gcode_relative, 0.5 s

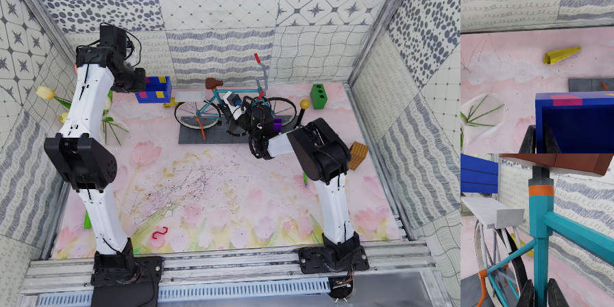R 506 3 152, 72 69 -1, 68 -71 19, 11. L 521 275 240, 51 -1 -86, -3 -100 -1, 5. Camera -117 2 858, 51 -2 -86, -5 -100 -1

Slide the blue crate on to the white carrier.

T1 G91 G1 X0.4 Y-0.2 Z-0.2 A0.0 B0.0 C-0.1 S0.0
T2 G91 G1 X-0.3 Y0.2 Z-0.2 A0.0 B0.0 C0.0 S0.0
